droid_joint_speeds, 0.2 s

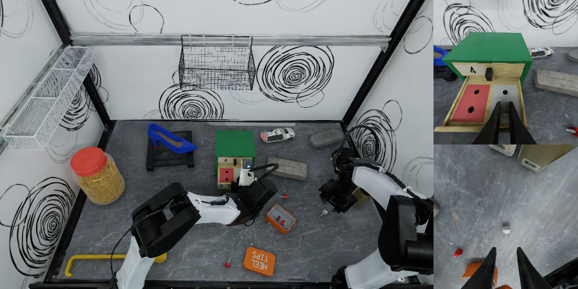R joints -7 91 58 -54 3 48, 274 -344 70, 5 -7 -100, -81 -59 0, 34. L joints -58 118 70 7 -51 -34, 367 -47 105, 91 -1 -42, -1 -100 1, 15. Camera -117 58 861, 64 -1 -76, 0 -100 1

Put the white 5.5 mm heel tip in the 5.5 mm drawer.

[0.00, 0.00, 0.00, 0.00, 0.00, 0.00, 0.63, 0.00, 0.00, 0.00, 0.01, 0.00, 0.00, 1.00]
